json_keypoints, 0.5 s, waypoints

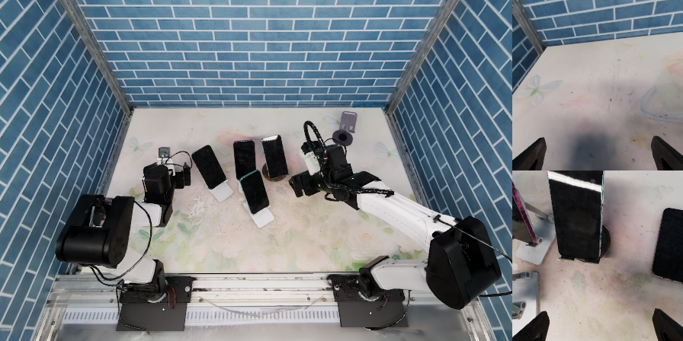R 314 -140 123, 57 33 -75, 44 -90 -6, 92. L 384 311 89, 92 13 -37, 8 -99 -14, 93. Camera -132 21 854, 54 -1 -84, -1 -100 0
{"right": {"points": [244.9, -179.7, 212.6, 289.1, -89.5, 126.3, 338.3, -189.7, 119.3]}, "left": {"points": [273.4, 296.1, 132.3, 388.6, 255.1, 80.8, 379.6, 367.1, 96.3]}}

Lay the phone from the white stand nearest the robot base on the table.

{"right": {"points": [157.9, -115.3, 218.1, 212.7, -9.7, 159.5, 275.6, -103.7, 158.1]}, "left": {"points": [273.4, 296.1, 132.4, 388.7, 255.1, 81.0, 379.6, 367.1, 96.4]}}
